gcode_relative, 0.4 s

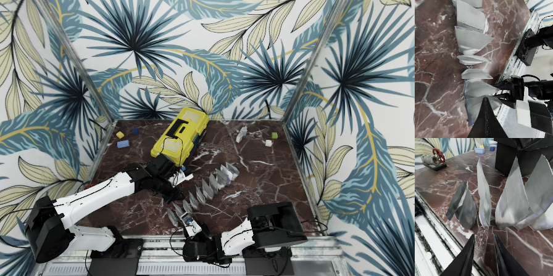R 84 21 48, 66 54 -52, 64 -77 0, 32. L 163 41 148, -7 -56 -82, -76 -50 41, 0. Camera -118 -58 894, 62 -1 -78, -1 -100 0

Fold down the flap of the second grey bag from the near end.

T1 G91 G1 X-0.5 Y0.3 Z-0.2 A0.0 B0.0 C0.0 S33.0
T2 G91 G1 X0.3 Y-0.3 Z0.9
